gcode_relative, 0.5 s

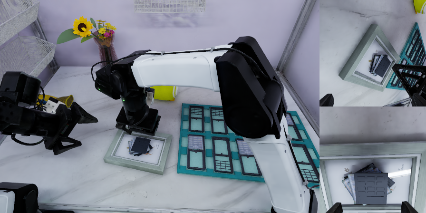R 244 54 83, 14 -1 -99, -22 -97 -3, 62. L 209 206 125, 42 -56 -72, 40 -60 70, 85. Camera -148 -32 558, 73 5 -68, 5 -100 -2

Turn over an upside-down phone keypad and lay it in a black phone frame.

T1 G91 G1 X1.9 Y4.3 Z-3.2 A0.3 B3.4 C-0.4 S62.0
